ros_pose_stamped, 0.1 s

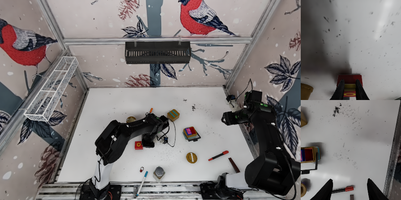R 312 -375 189, 41 7 -91, 17 -99 0, 53. L 245 84 32, 0 27 -96, -100 -1 0, 18. Camera -119 49 883, 64 0 -77, -1 -100 -1
right_pose: {position: {x: 0.3120, y: -0.3755, z: 0.1895}, orientation: {x: -0.974, y: -0.082, z: -0.210, w: 0.020}}
right_gripper: {position: 0.0527}
left_pose: {position: {x: 0.2447, y: 0.0838, z: 0.0320}, orientation: {x: -0.705, y: 0.696, z: 0.096, w: 0.095}}
left_gripper: {position: 0.0179}

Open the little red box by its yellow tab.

right_pose: {position: {x: 0.3118, y: -0.3755, z: 0.1892}, orientation: {x: -0.974, y: -0.082, z: -0.210, w: 0.020}}
right_gripper: {position: 0.0522}
left_pose: {position: {x: 0.2493, y: 0.0712, z: 0.0555}, orientation: {x: -0.702, y: 0.710, z: -0.047, w: -0.045}}
left_gripper: {position: 0.0140}
